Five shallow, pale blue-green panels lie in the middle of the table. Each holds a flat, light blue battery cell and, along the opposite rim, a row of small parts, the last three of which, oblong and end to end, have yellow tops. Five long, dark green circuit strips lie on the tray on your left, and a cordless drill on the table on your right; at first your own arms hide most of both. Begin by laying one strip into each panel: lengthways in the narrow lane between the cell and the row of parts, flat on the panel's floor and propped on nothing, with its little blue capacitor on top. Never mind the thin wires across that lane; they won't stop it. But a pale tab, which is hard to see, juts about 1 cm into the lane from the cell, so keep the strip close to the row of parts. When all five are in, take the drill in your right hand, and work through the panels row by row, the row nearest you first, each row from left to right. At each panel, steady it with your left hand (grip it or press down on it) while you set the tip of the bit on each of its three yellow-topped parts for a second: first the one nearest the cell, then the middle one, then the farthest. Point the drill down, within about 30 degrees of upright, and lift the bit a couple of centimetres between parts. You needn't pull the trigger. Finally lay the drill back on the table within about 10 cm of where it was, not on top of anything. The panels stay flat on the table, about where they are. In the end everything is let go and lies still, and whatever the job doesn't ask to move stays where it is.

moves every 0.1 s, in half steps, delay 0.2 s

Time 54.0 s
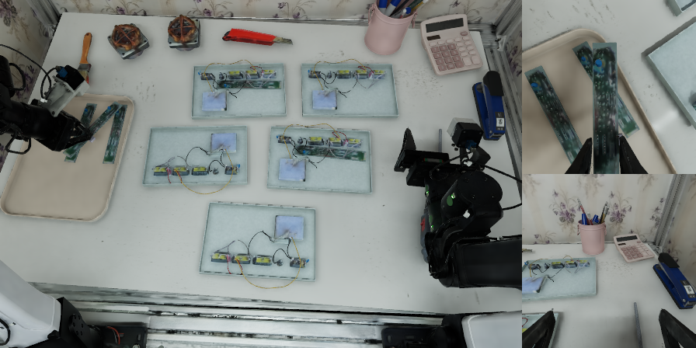C565 R575646343512514598599499488095 L407662353535588533582488444023

L570482495502558494504
L572480493502556494490
L572480491502556494493
L573482489499556492493
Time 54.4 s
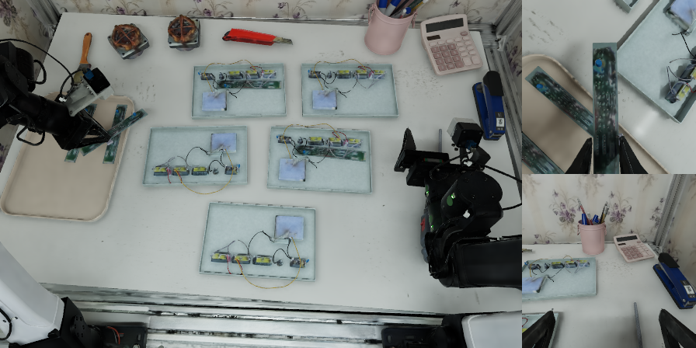C565 R575646343512514598599499488095 L417662351545587520564485424023

L573484487499556492493
L575486486497556492490
L575486482498556494490
L577490482498554494490
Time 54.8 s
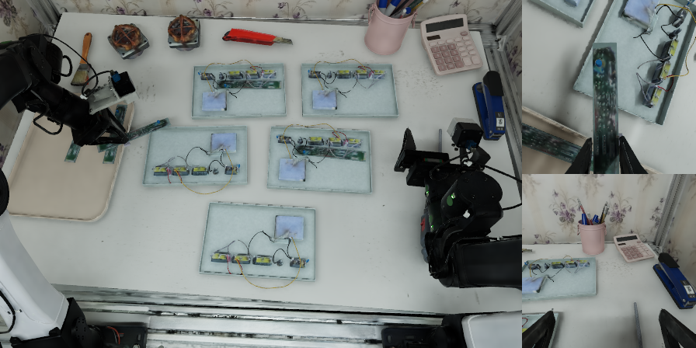C565 R575646343512514598599499488095 L428662350550586505540481410023

L571492481496548494490
L555494484496538496504
L543496487498528498490
L535496489500522498493
